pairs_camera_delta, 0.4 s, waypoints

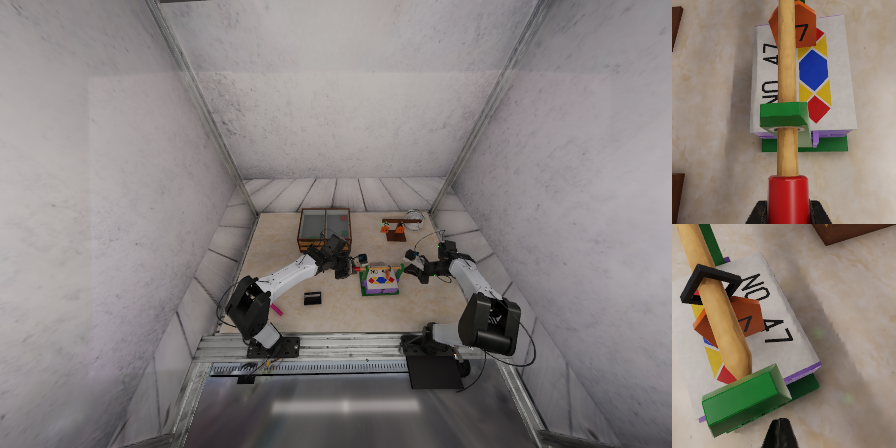R 310 207 832, -66 24 71, 39 -71 59, 0. L 76 196 805, 66 38 65, 4 85 -53, 20. Camera 902, 0 -65 -76

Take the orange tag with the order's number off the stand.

R: rotation rx=+0.1 ry=+0.0 rz=+0.0 | L: position x=+7 y=-1 z=+1 rotation rx=+0.7 ry=-0.3 rz=-0.1 grip=-12
